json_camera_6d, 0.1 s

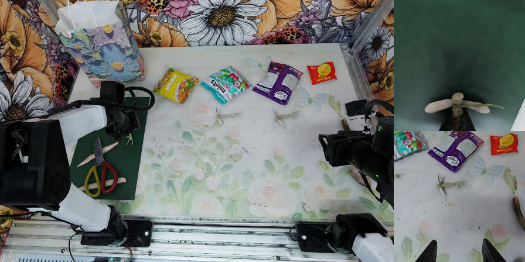R 349 15 576, -5 -35 93, 99 -13 0, 46. L -244 -13 794, -4 14 99, 95 -29 8, 11. Camera 702, -6 -45 -89
{"right": {"position": [0.349, 0.015, 0.576], "rotation": [-0.124, -0.926, -0.356, 0.991, -0.132, -0.001], "gripper": 0.046}, "left": {"position": [-0.244, -0.013, 0.794], "rotation": [-0.296, -0.947, 0.123, 0.954, -0.287, 0.085], "gripper": 0.011}}

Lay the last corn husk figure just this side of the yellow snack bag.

{"right": {"position": [0.349, 0.015, 0.576], "rotation": [-0.123, -0.927, -0.355, 0.991, -0.131, -0.001], "gripper": 0.046}, "left": {"position": [-0.245, -0.020, 0.784], "rotation": [-0.283, -0.952, 0.119, 0.958, -0.275, 0.077], "gripper": 0.009}}
